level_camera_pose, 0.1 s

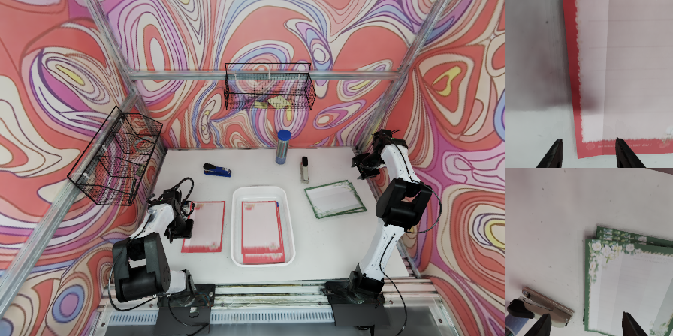R 474 745 586, -9 96 28, 25 30 -92, 59. L -285 839 329, 1 100 2, 100 -1 0, 43. Camera 882, 0 77 64, 100 0 0
R618686397491596528525530408059 L429710332501600502600499500043

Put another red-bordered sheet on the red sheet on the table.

L435704331501600499600499501054
